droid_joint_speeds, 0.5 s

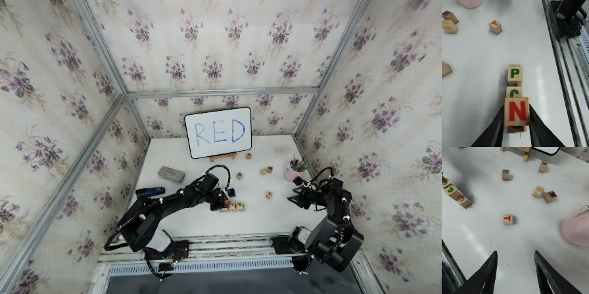R joints -41 67 41 -61 -44 -84, 206 -324 119, 49 51 -70, 71 -70 -1, 51. L joints -44 85 43 -14 32 37, 187 10 83, -1 -70 -71, -100 0 1, 29. Camera -141 53 910, 66 -2 -76, -4 -100 0

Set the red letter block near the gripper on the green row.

[0.53, -0.11, -0.09, 0.34, 0.28, 0.63, 0.43, 0.01, -0.05, 0.06, -0.11, 0.02, 0.01, 0.44]
